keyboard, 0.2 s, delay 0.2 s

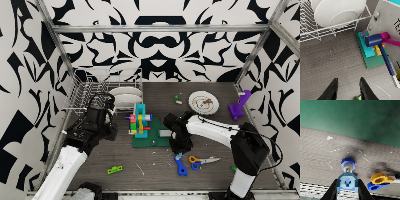R 152 824 328, 1 99 -16, 97 3 23, 30. L -163 676 386, 16 77 62, 97 0 -25, 33. Camera 887, 1 78 63, 100 -1 0

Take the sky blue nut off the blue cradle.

R> x13 L> x1
